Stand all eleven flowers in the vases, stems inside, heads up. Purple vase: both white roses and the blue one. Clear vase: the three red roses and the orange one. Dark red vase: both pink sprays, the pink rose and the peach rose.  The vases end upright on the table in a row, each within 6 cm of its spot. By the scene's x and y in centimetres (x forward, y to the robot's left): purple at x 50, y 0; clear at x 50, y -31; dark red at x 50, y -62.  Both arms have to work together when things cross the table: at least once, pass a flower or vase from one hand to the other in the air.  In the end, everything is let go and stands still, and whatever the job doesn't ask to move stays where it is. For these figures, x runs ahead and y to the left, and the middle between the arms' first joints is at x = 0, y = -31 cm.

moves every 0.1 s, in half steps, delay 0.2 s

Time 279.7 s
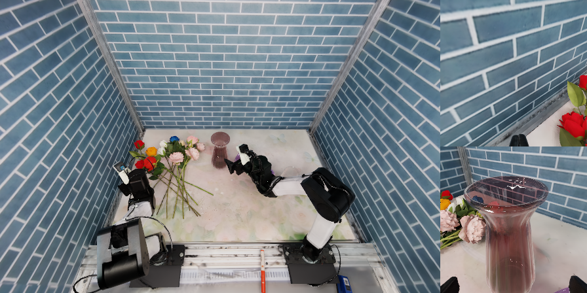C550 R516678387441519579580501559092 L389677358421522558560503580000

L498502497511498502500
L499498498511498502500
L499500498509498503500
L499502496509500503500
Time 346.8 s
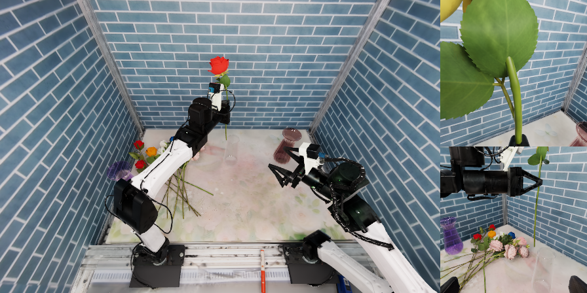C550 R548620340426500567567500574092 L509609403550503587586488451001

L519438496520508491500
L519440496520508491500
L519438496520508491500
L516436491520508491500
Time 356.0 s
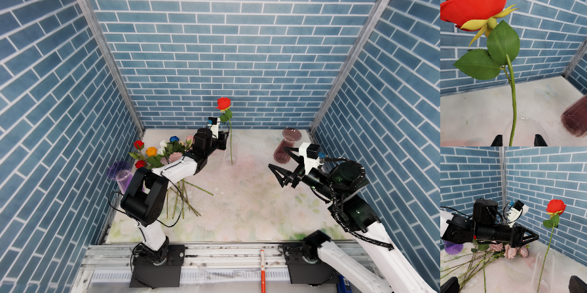C550 R548620340426500567567500574092 L507655405552521583584472454026

L418538477465476505500
L413544483460470506500
L403554482453466506500
L398552483451464507500
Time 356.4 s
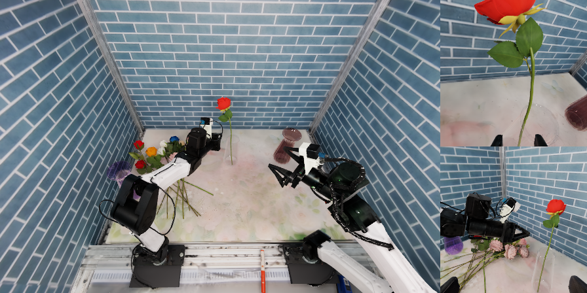C550 R548620340426500567567500574092 L498656402546530584587468463026

L395542483453462506500
L397534481453462506500
L398534479453462506500
L398536476453462506500
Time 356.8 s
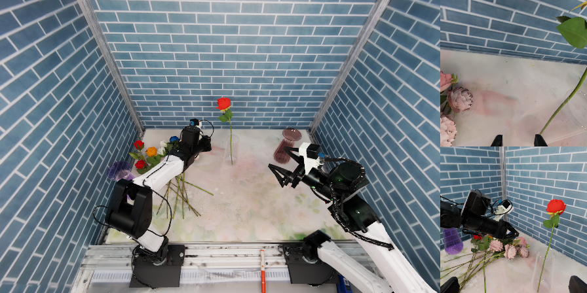C550 R548620340426500567567500574092 L484663401532549581592464486026

L399540473451462507500
L397548471449464507500
L399554470449464507500
L398564469444464507500
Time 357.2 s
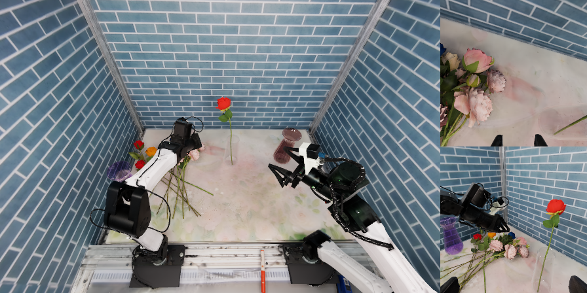C550 R548620340426500567567500574092 L469665399518564575593464509026

L400566465442464508500
L402560464444464507500
L402558461444464507500
L403556458444464507500
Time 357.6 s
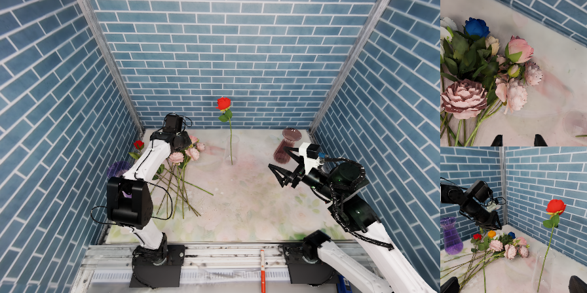C550 R548620340426500567567500574092 L454669399505579562590469532026

L403556458444464507500
L402554454442464508500
L403554451441464507500
L403552448441466507500
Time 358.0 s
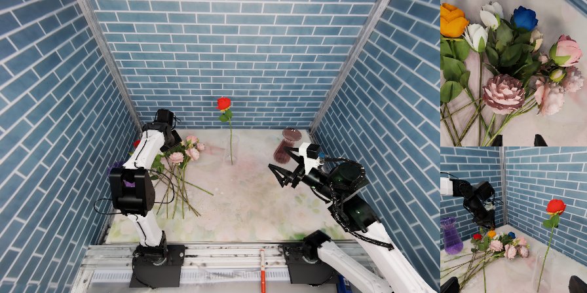C550 R548620340426500567567500574092 L440674397495590544582479553026

L406558446441466507500
L411562442441468507500
L438552446450476505500
L452558448457480505500
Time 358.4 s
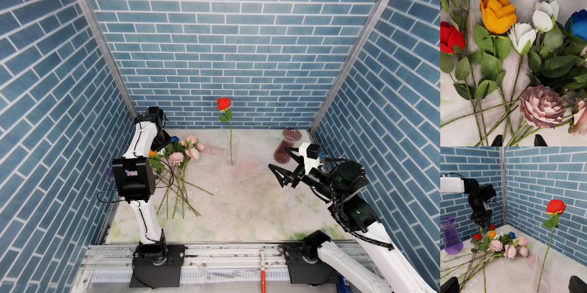C550 R548620340426500567567500574092 L425680396488596524572492569026

L464560452462484505500
L464562459466486504500
L465560463469488504500
L469548466472490505500
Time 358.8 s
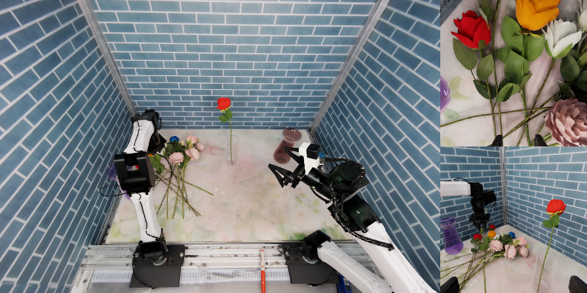C550 R548620340426500567567500574092 L418688393486599507565504576026

L478540469476492504500
L485534471481494504500
L489534471481496504500
L489536471481496504500
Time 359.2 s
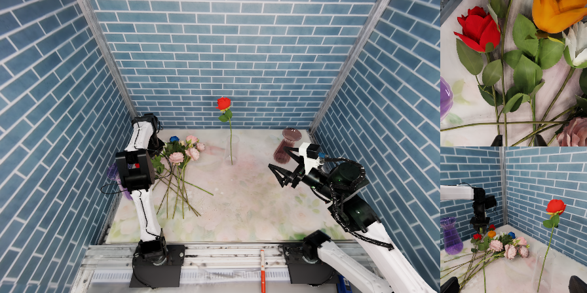C550 R548620340426500567567500574092 L415693393486599502562507578026

L490542468481496504500
L490546468481496504500
L490546468481496504500
L489536471482498503500
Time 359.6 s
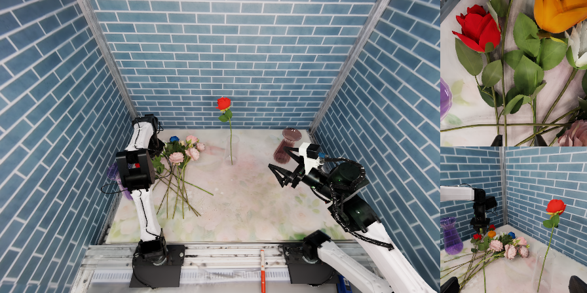C550 R548620340426500567567500574092 L415695392486599501562508578026

L489532474483498504500
L489528471482498503500
L491528470482498503500
L490528468481498504500
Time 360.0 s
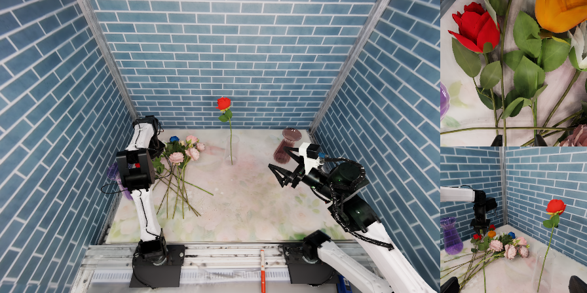C550 R548620340426500567567500574092 L415696393486599501562508578026

L490528468481498504500
L491526470482498503500
L496516476487498502500
L499504484493498500500
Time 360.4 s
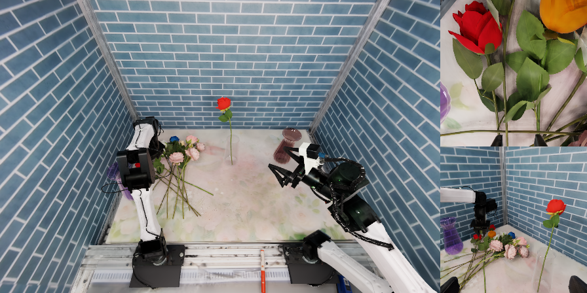C550 R548620340426500567567500574092 L414698392485599498561511578026

L500498493
L502496496
hold
hold
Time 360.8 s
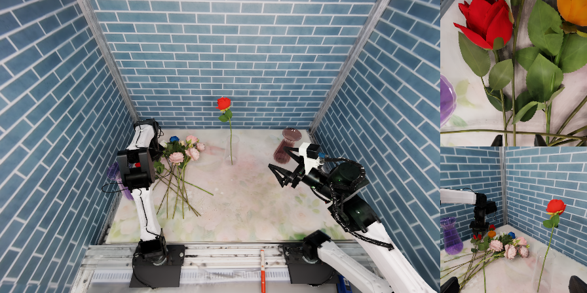C550 R548620340426500567567500574092 L413700389485599493561515578026

hold
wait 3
L498514501504500502491
L496530501507498503491
L492546498508496502495
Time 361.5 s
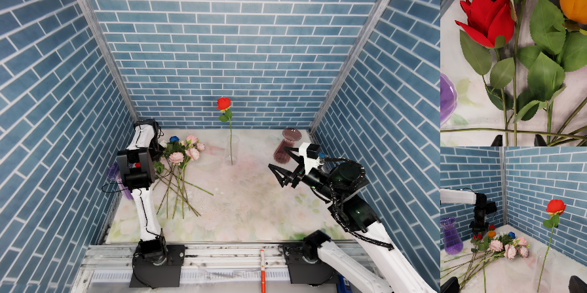C550 R548620340426500567567500574092 L413700389485599492560515578024

L489542505512496504500
L487518516517498503500
L488510521517498503500
L489506522517500503500
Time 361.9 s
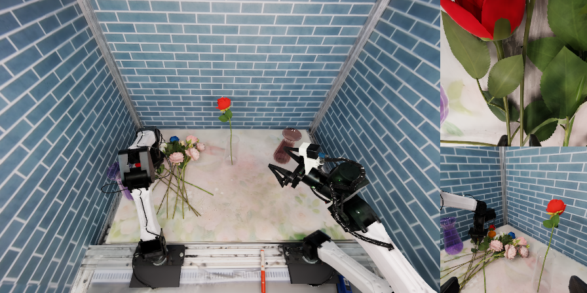C550 R548620340426500567567500574092 L413711384485598488559519578018

L490508517514500503500
L493502515511500502500
L493498517511502502500
L493500515509502503500
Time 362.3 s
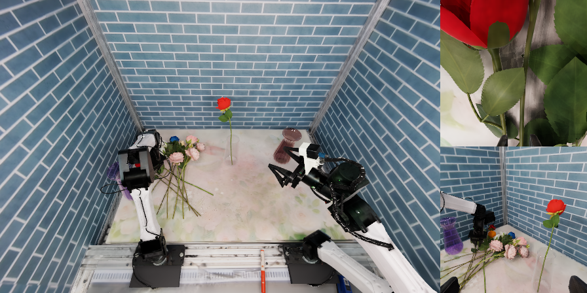C550 R548620340426500567567500574092 L412715384485598490559517579018

L492504510508502502500
L494504509507502503500
L494504509506502501500
L494506509506502501500
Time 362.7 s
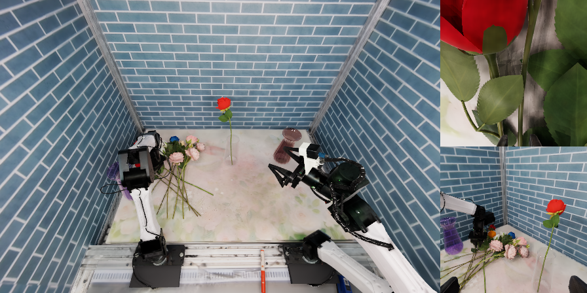C550 R548620340426500567567500574092 L412717385485598491558516580018

L495508506
L495506503
L497502507
L497498509
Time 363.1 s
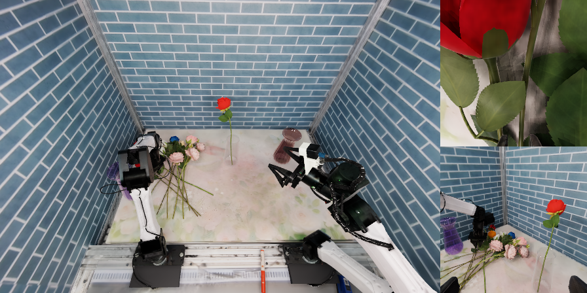C550 R548620340426500567567500574092 L411718385485598491558516580018

L497498509
L497498509
L497498509
L497498507
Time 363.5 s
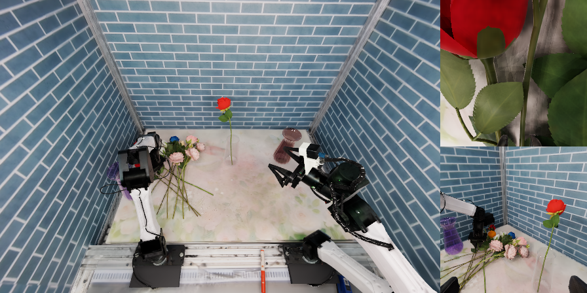C550 R548620340426500567567500574092 L411718385485598491558516580018

L498498504
hold
hold
hold
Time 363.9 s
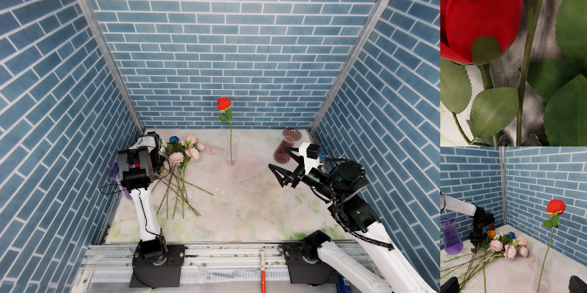C550 R548620340426500567567500574092 L411718385485599493558515580018

L500496500
L500496500
L500496500
L500496500
L500496500
L500496500
L498496501500500500483
L499496503500500500483
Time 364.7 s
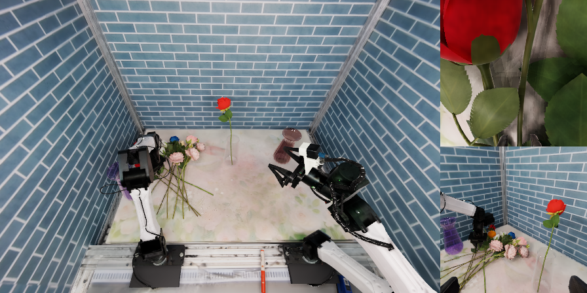C550 R548620340426500567567500574092 L411719385485599493559515579018

L499494503
L499494503
L499494503
L499494503
L499472503
L499448503
L502406503
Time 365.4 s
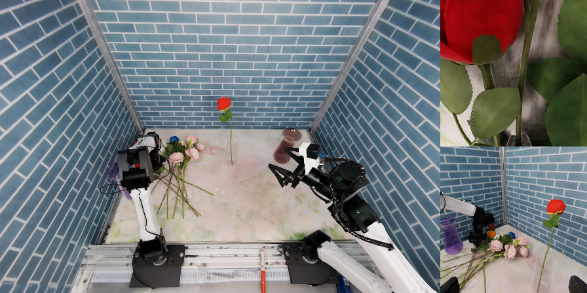C550 R548620340426500567567500574092 L411718385485599492559515579004

L506374498503500501498
L537368501508508502498
L570378500514514503498
L592420502514518503498
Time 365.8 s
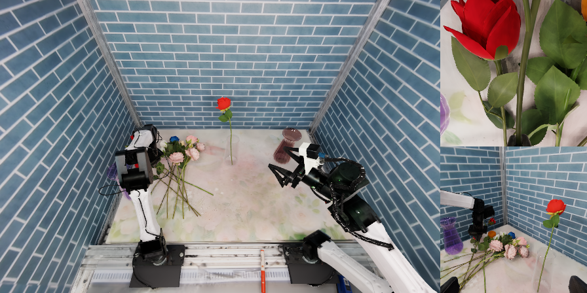C550 R548620340426500567567500574092 L410704388484599497559512580004

L604456513517520503498
L596482519519516504498
L566502515514508503498
L564498522519508504498
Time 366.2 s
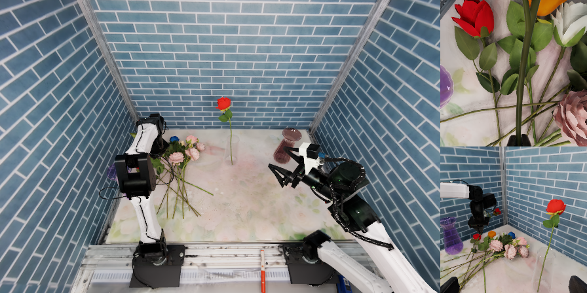C550 R548620340426500567567500574092 L423688389482598508567506574004

L568490531528510505498
L580484532532514504498
L592466534541520506498
L593454535547522504498
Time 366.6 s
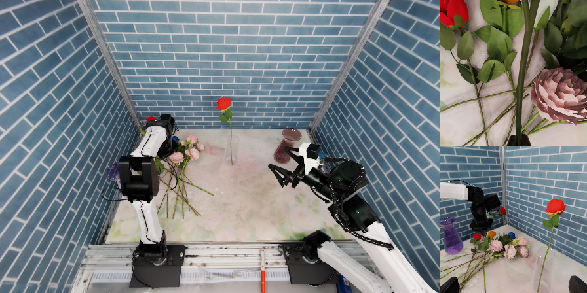C550 R548620340426500567567500574092 L434687390482597517572501569004

L585442531549522505498
L580432532554524504498
L571424529554524504498
L565422523554526504498
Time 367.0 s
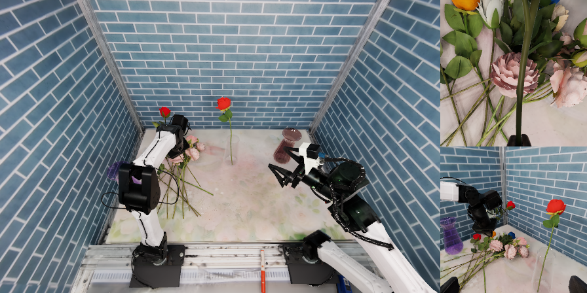C550 R548620340426500567567500574092 L448679391484591538581491558004

L558416521555526506498
L556412517555528506498
L552406515557530504498
L551400513557530504498
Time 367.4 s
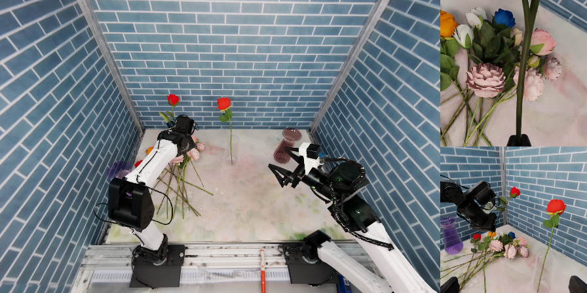C550 R548620340426500567567500574092 L458665391489577563589479541004

L551398511557530504498
L554396511557530504498
L556398510557532504498
L558398511556532503498
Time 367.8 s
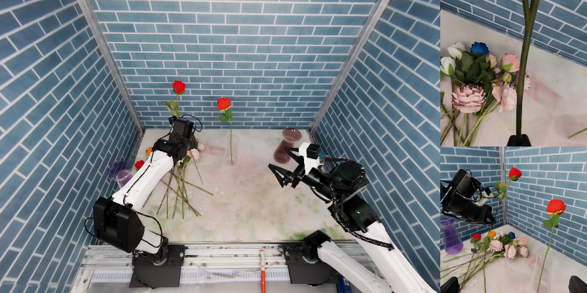C550 R548620340426500567567500574092 L463652389497562579593474524004

L565398509557532502498
L571396507559534501498
L577396505559534501498
L577392505560534499498
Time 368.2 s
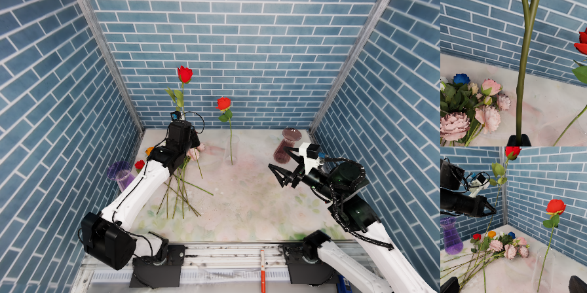C550 R548620340426500567567500574092 L469638388507542591596473505004

L582390506562534501498
L584392502562534501498
L589392502563536500498
L590396501563536500498
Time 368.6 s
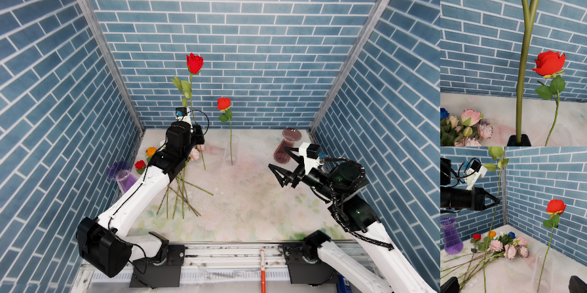C550 R548620340426500567567500574092 L477626388519520596596476486004

L594400503563536500498
L600410504562534501498
L603424516556532500498
L602426524553530500498
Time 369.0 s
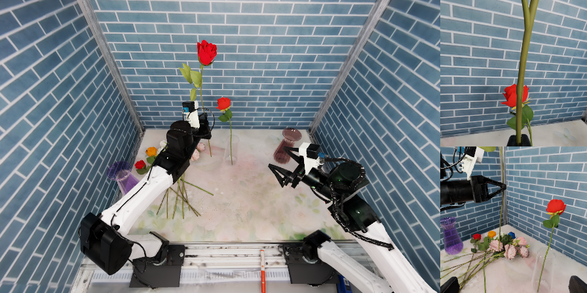C550 R548620340426500567567500574092 L488612388532495595593484467004

L586428523547526497498
L576436525541522496498
L566448525534518493498
L563460527528514495498
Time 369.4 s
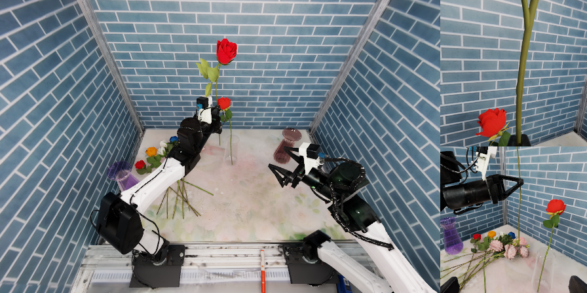C550 R548620340426500567567500574092 L501607395543480588589493455004

L556474524521514495498
L546480514519512496498
L540482509517512496498
L537484508514510495498
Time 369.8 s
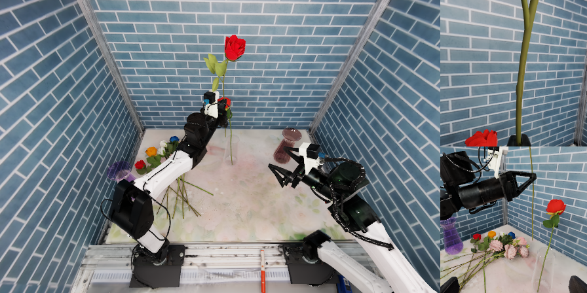C550 R548620340426500567567500574092 L506604400545475586588496452004

L536486509514510495498
L536490509512508496498
L536494509512508496498
L536494509510508498498
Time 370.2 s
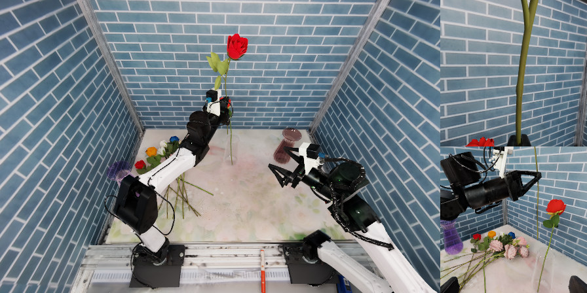C550 R548620340426500567567500574092 L508604402546473585587496452004

L536492509510508498498
L531490506510508498498
L529492499509508496498
L527494496509508496498
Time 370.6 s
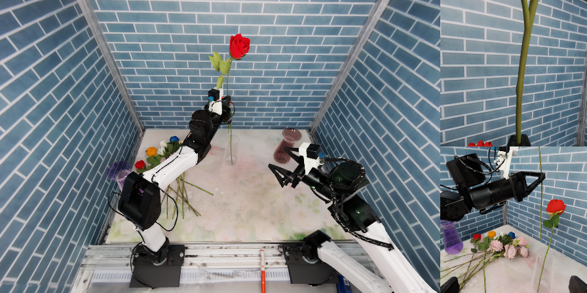C550 R548620340426500567567500574092 L509604405546472584587497452004

L527496496509508496498
L525496497509508496498
L525496497509508496498
L522496497508508497498
L514490495506506498498
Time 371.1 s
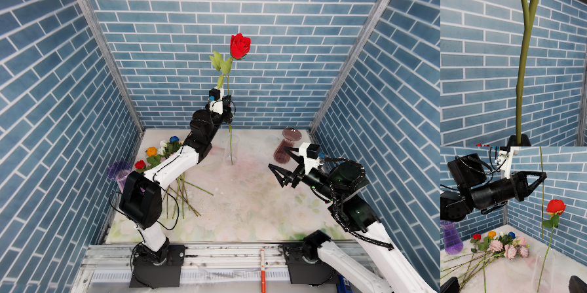C550 R548620340426500567567500574092 L510604405546471584587497451004

L505484494506504498498
L501486494
L501494497
hold
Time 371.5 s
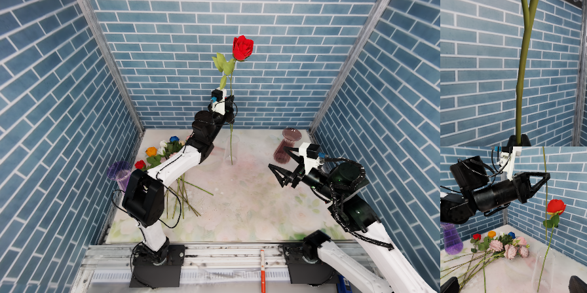C550 R548620340426500567567500574092 L513603404548468582586497448004

L499506503
L499506503
L499506503
L499506503
L499506503
L499506503
L499506503
L499506503
L504526509495500503498
L509546516492500506498
L513574523488500508498
L517596527487500509498
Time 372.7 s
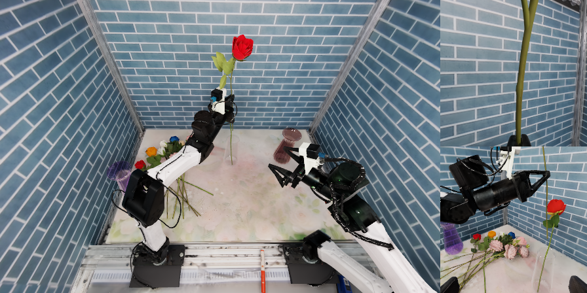C550 R548620340426500567567500574092 L513603404549467581585498448004

L513590523488500508498
L515588519490500510498
L516582513494500512498
L513568508497500509498
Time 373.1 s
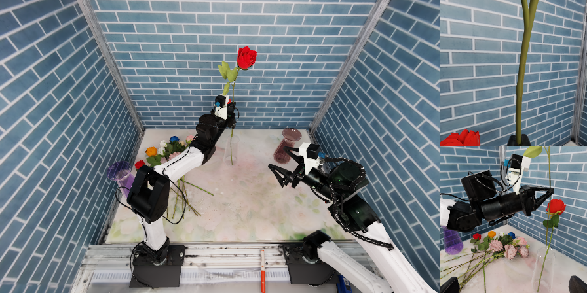C550 R548620340426500567567500574092 L516616408550476583585498448004

L521576505496500515498
L528584502496502519498
L527572501500502517498
L524580500500502517498
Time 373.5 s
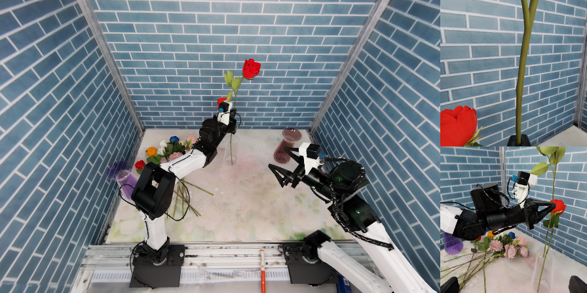C550 R548620340426500567567500574092 L518626411551483584586502448004

L523584498501502519498
L517564496502500513498
L514566493504502512498
L509566492504502509498
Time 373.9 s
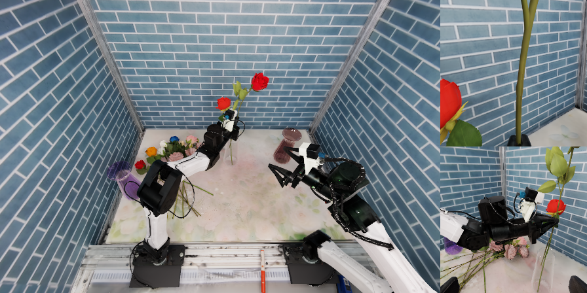C550 R548620340426500567567500574092 L522639411554490584584509447004

L504552495503500505498
L504554495502500503498
L502546492504500502498
L500544490
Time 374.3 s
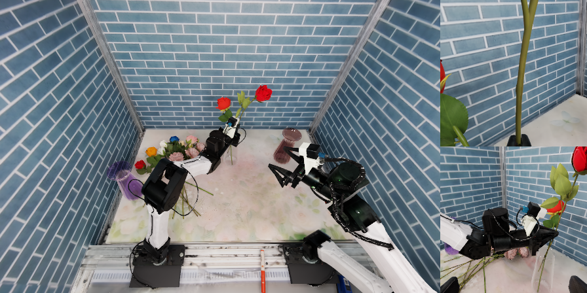C550 R548620340426500567567500574092 L523648411555493584583514447004

L500536493
L500530493503500501498
L498524494
L497524492
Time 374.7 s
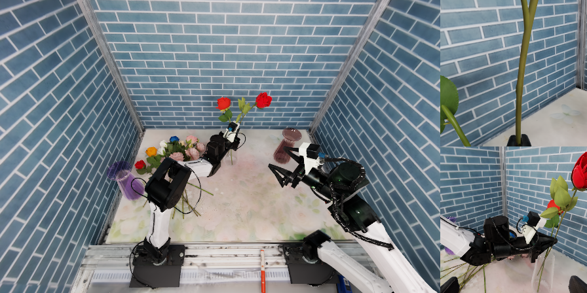C550 R548620340426500567567500574092 L524655411555494583583516447004

L498528494
L498530494498500501498
L498530494
L497528492
